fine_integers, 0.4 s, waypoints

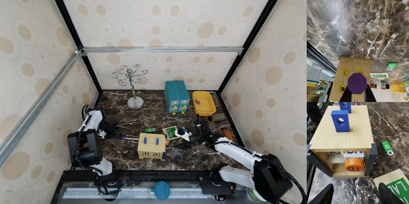R 185 -71 127, 6 86 -51, 100 -9 -2, 66. L 214 277 120, -12 -52 -85, 99 -8 -9, 18. Camera -137 68 883, 65 0 -76, 0 -100 1
18544,-7092,12730,-16736,-15154,-9298,6561,21423,27715,11970,20047,18946,-6594,1754

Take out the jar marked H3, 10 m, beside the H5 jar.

18606,-3527,10586,-16788,-15130,-9295,6592,21423,27715,11975,20035,18961,-6594,0
